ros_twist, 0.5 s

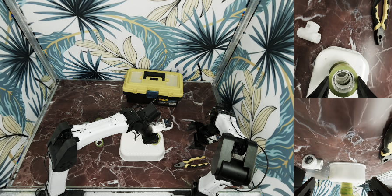R 259 -300 86, 8 50 -86, -100 4 -7, 89. L 248 -117 124, 9 -44 -89, -97 -23 2, 47. Camera -115 -58 883, 62 -2 -78, 0 -100 3

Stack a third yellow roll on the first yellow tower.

right_twist: {linear: {x: 0.000, y: 0.000, z: 0.000}, angular: {x: 0.00, y: 0.00, z: 0.00}}
right_gripper: {position: 0.090}
left_twist: {linear: {x: -0.002, y: -0.001, z: -0.001}, angular: {x: 0.00, y: 0.00, z: 0.00}}
left_gripper: {position: 0.036}
